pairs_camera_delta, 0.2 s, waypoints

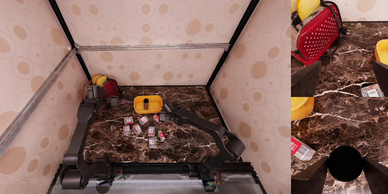R 187 156 871, 6 19 98, 99 7 -7, 39. L -247 12 756, -1 -20 98, 100 0 1, 63. Camera 876, -1 -64 -77

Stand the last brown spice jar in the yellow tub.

R: position x=+0 y=-8 z=-13 rotation rx=+0.4 ry=-0.2 rz=+0.1 grip=-13 | L: position x=+0 y=+0 z=+0 rotation rx=+0.0 ry=+0.1 rz=+0.1
